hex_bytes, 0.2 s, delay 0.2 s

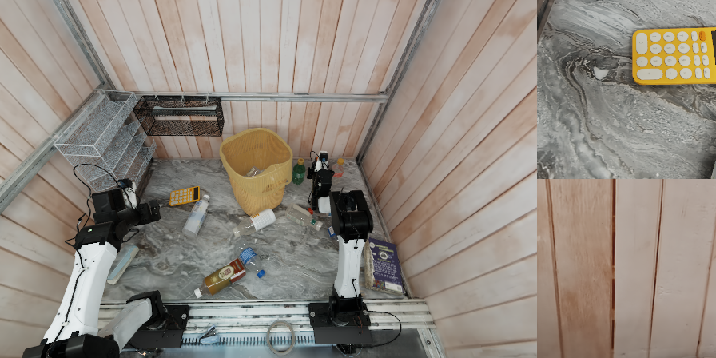R 237 720 712, 13 -2 99, 99 -3 -13, 30. L -430 657 409, -16 68 72, 98 -1 22, 94. Camera 882, 1 77 64, 100 -1 0

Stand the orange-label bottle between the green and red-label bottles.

7A18057F77F9809803BD080080080080080080000A
